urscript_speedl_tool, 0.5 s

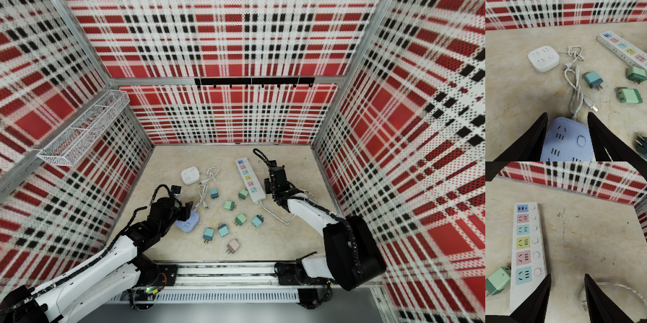R 149 680 436, 0 66 75, 99 -12 11, 50. L -269 685 320, 16 60 78, 98 -3 -18, 59. Camera 796, 0 77 64, 100 1 0

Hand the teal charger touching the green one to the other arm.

speedl(in_tool([0.035, -0.085, -0.015, 0.23, -0.26, -0.11]), a=5) # right
rq_move(122) # right
speedl(in_tool([-0.062, 0.076, -0.071, -0.12, -0.28, -0.01]), a=5) # left
rq_move(101) # left
